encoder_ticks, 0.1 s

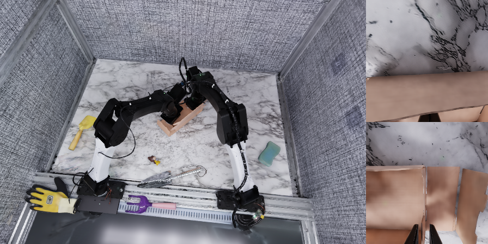R joints 27 139 123 -67 -5 -20, 436 -64 46, 6 13 -99, 73 -69 -5, 13. L joints -36 127 92 -41 1 -90, 381 21 15, 20 -16 -97, 77 -58 26, 0. Camera -106 -50 915, 46 3 -89, 9 -100 2
2352,3633,3444,1285,1988,1823,13,1638,3491,3098,1584,2063,1029,0

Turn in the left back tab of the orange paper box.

2347,3632,3515,1222,2001,1810,21,1635,3518,3089,1561,2062,1027,0
